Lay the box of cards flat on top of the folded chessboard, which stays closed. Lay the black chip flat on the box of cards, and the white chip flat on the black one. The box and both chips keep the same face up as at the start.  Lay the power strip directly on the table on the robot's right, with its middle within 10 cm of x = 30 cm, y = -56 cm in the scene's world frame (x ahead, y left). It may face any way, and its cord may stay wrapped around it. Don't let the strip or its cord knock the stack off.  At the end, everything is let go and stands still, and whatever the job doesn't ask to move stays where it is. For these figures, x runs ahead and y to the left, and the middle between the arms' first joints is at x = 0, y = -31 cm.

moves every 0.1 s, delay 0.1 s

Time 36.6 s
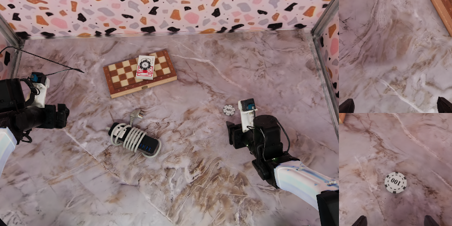C565 R552707340480561577597501524065 L409689342506583555600499491090

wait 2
R498502510502501500500
R496503520503501500500
R493505533505501501500
R490505540506500501500
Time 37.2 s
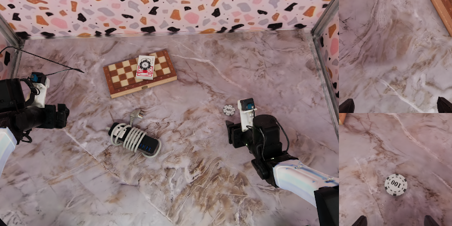C565 R551708342480560577597501525065 L409689342506583555600499491090

R489500542508500502500
R491496533508500502500
R494501524504500501500
R496507516501501500500
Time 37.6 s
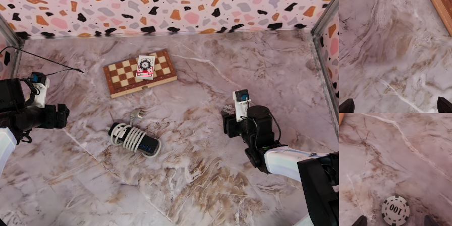C565 R549710351479557580597501525065 L409689342506583555600499491090

R496512513499501499500
R497515510498501499500
R497510508
R498508506498500500500
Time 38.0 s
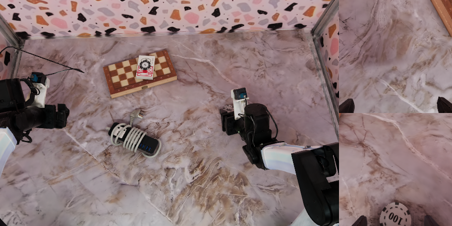C565 R549712353479557579597501524065 L409689342506583555600499491090

R498508505498500499500
R498511504497500499500
R499514502496500499500
R499514501496500499500
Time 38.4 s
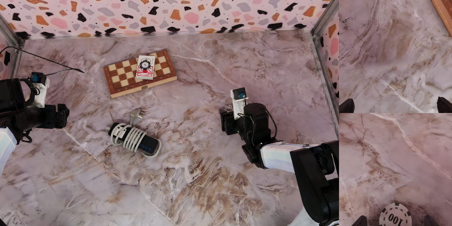C565 R549713354480558579597501524065 L409689342506583555600499491090

R499511502496501499500
R499510502497501499500
R499510502497500499500
R499510502497500499500
R498509502497500499500
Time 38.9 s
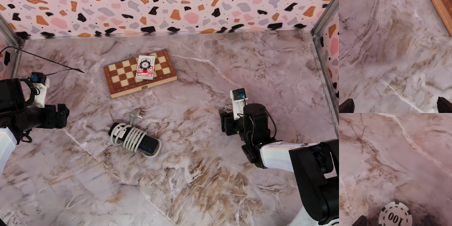C565 R549714353480559578597501524065 L409689342506583555600499491090

R499508501
R499505500
R500503500
R500502499
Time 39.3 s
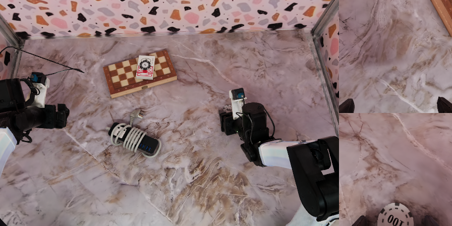C565 R548716354480560577597501524065 L409689342506583555600499491090

R500502499
R500502499
R501502499
R501502499
R501502499
R501502499
R501502499
R501502499
R500502499499501500460
R500502499499500500460
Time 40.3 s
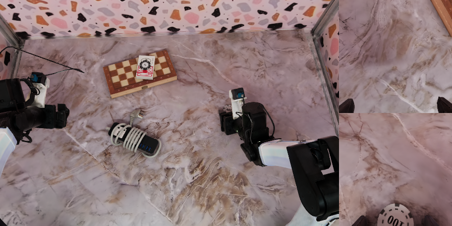C565 R548716354480560577597501524057 L409689342506583555600499491090

R500502499499500500478
R501502499499500500488
R500502498499500500488
R500502498499500500488
R500491500502500500490
R500480501505500501490
R498460505510500502490
R496440508515500504490
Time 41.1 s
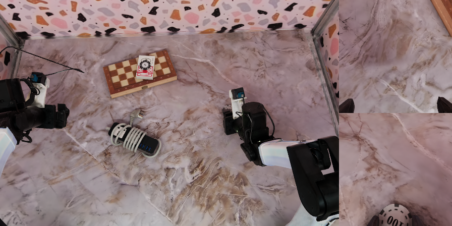C565 R548716354480560577597501524038 L409689342506583555600499491090

R481429518518498504490
R467428525518496504490
R457446529512494503490
R457461527508494503490
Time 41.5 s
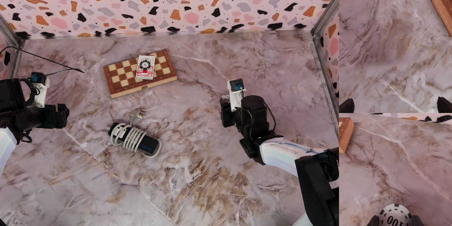C565 R542701359477551583596500527038 L409689342506583555600499491090

R461477524504495502490
R461489522501496501490
R460491521500496501490
R459486522501495501490
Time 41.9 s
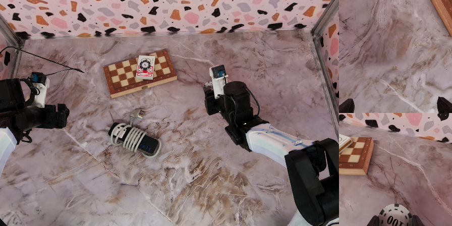C565 R529696366471550582594499534038 L409689342506583555600499491090

R460483523502495502490
R460484523501495502490
R461486521501496501490
R460487520500495501490
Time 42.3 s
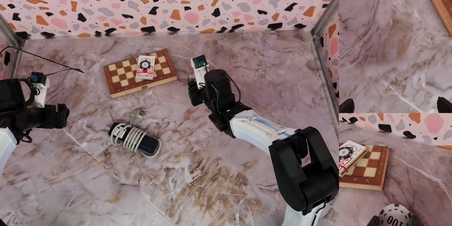C565 R516695373466551579592499540038 L409689342506583555600499491090

R460487520500495501490
R466487518501496502490
R465487518501496502490
R463488518500495502490
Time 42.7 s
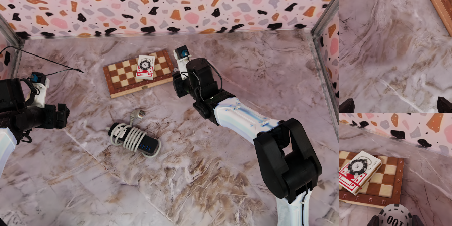C565 R504694379463553576590499544038 L409689342506583555600499491090

R468487515501496502490
R467488514500495502490
R466489514500494502490
R462487518500494502490
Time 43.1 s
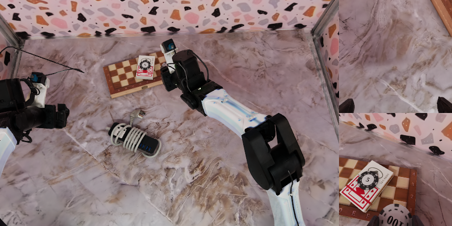C565 R494693385461554574588499548038 L409689342506583555600499491090

R461488516500494502490
R464491512499493501490
R466494510499493501490
R473502507498494500490
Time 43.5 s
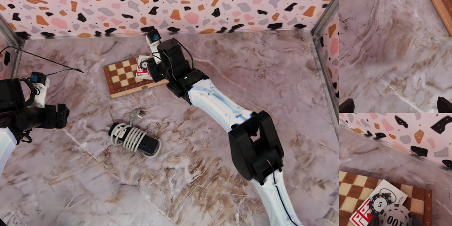C565 R484692391457555572586499551038 L409689342506583555600499491090

R479508505498495500490
R483511502497496500490
R486506501498496500490
R488501501500497501490
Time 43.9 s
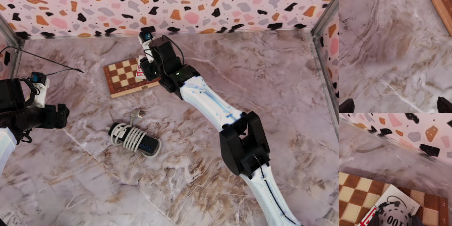C565 R479697393457559568585500553038 L409689342506583555600499491090

R490496500501497502490
R491495500502497502490
R491495501502497502490
R491496502502497503490
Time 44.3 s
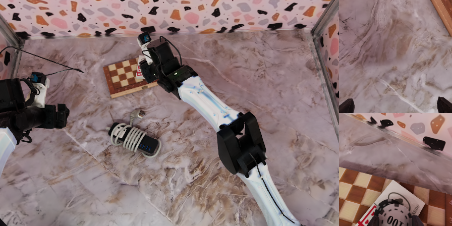C565 R478700392458562566584500554038 L409689342506583555600499491090

R490497502503497503490
R491494502503497503490
R491491502503497503490
R491490502504497503490
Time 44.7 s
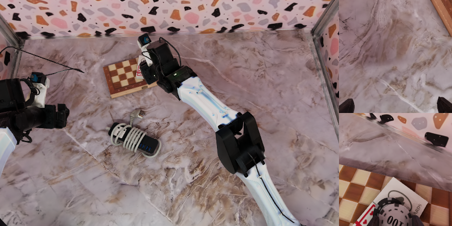C565 R478703392458563565584500554038 L409689342506583555600499491090

R491488502504497503490
R491488502504497503490
R491488502504497503490
R491488503504498503490
R493489503504499503490
